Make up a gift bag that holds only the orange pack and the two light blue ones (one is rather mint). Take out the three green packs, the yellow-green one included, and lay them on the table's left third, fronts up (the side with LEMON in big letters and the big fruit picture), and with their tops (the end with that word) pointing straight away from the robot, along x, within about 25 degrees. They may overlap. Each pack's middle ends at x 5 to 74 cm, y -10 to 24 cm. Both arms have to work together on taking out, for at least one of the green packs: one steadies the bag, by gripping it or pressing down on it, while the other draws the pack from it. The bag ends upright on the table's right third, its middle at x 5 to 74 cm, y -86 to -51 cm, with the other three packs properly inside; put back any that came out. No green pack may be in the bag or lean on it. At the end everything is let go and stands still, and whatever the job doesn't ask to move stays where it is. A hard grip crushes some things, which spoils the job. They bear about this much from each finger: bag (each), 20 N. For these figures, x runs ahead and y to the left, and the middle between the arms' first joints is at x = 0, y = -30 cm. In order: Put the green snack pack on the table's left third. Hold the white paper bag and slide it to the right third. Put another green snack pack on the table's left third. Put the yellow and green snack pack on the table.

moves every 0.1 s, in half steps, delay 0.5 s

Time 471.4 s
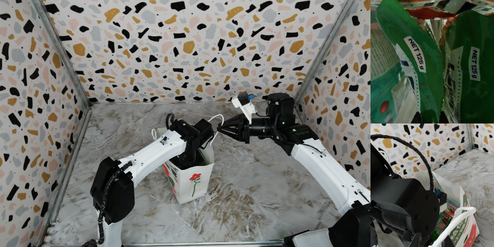C551 R531642357405525520529539587005 L507688340504600503588495547016

L490394513518484481500
L488396516521488475500
L494410515520492477500
L492400514527494474500
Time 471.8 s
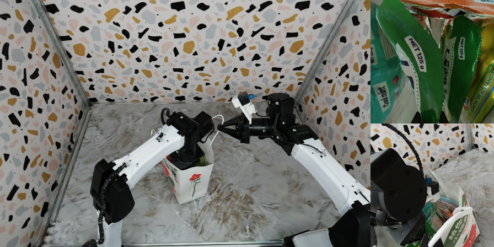C551 R531642357405525520529539587005 L506678340505600504584493553016

L490396506528498472500
L486390504530500471500
L485410505525500480500
L479412497524500482500
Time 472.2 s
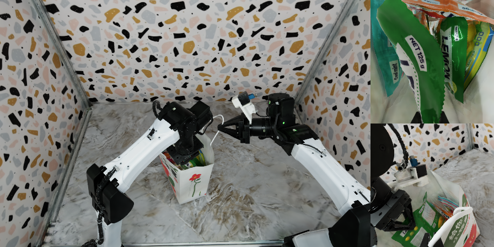C551 R531642357405525520529539587005 L505666340510599509581486557016

R500496500 L473418487523502484500
R500496500 L470416480523504484500
R499496502 L463402476528504479500
R499496502 L457398475531502479500
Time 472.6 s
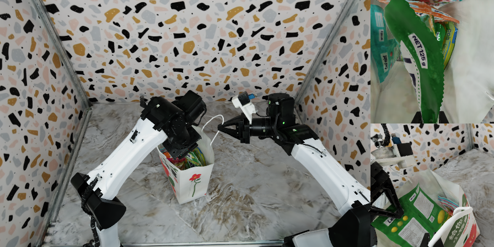C551 R531642357405525520529539587005 L507650342527593524576465555015

R499496502 L456408479531500479500
R499496502 L444416497531492483500
R499496502 L435426516529486487500
R499496502 L435436529527482490500
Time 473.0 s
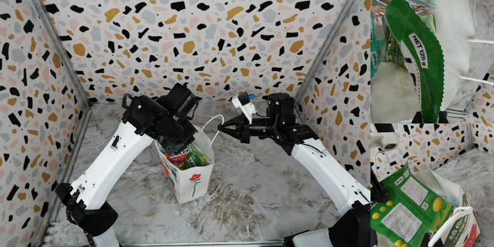C551 R531642357405526520529539587005 L505639340536588533572452550015

R499496502 L432444542525480493500
R499496502 L428444548526478494500
R499496502 L421440553525476496500
R497496501 L438448538523482497500
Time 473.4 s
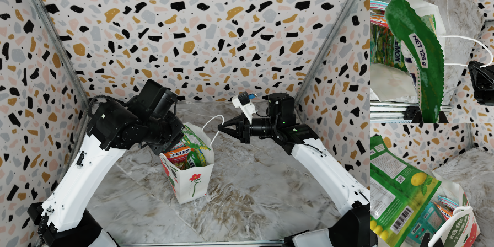C551 R531642357406526520530540587005 L499627337544578544565438544015

R499496502 L436454535519482499500
R499496502 L431470536515482502500
R499496502 L415472543512476503500
L434476534510482503500
